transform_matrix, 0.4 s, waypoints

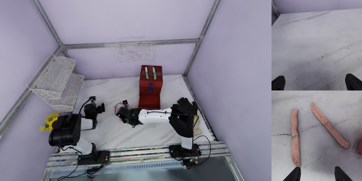R 262 71 85, 60 20 -77, 29 -96 -2, 50. L 380 326 73, 90 8 -43, 5 -100 -7, 89. Camera -126 19 847, 63 -3 -78, -7 -100 -2
right matrix: 0.745 0.287 0.602 0.262 0.210 -0.958 0.196 0.071 0.633 -0.019 -0.774 0.085; gripper: 0.050
left matrix: 0.436 0.054 0.898 0.380 -0.037 -0.996 0.078 0.326 0.899 -0.067 -0.433 0.073; gripper: 0.089

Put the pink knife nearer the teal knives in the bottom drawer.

right matrix: 0.793 0.411 0.449 0.287 0.359 -0.911 0.200 0.142 0.492 0.003 -0.871 0.055
left matrix: 0.437 0.054 0.898 0.380 -0.037 -0.996 0.078 0.326 0.899 -0.067 -0.434 0.073; gripper: 0.090
